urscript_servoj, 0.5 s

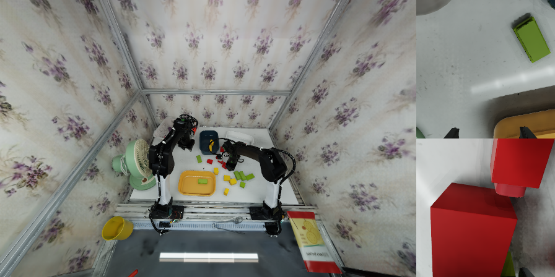R joints 31 115 78 -56 1 -31, 300 -116 21, -1 -1 -100, 89 -45 0, 48. L joints -16 115 110 -85 1 2, 363 204 153, -1 -1 -100, -28 -96 1, 42. Camera -148 66 854, 66 -1 -75, 1 -100 2
servoj([0.5335, 2.0088, 1.3680, -0.9740, 0.0121, -0.5478]) # right
rq_move(117) # right
servoj([-0.2749, 2.0148, 1.9188, -1.4874, 0.0198, 0.0307]) # left
rq_move(134) # left

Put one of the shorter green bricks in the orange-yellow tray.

servoj([0.5359, 2.0050, 1.3716, -0.9721, 0.0144, -0.5459]) # right
rq_move(234) # right
servoj([-0.2459, 2.0161, 1.9230, -1.4906, 0.0168, 0.0612]) # left
rq_move(133) # left
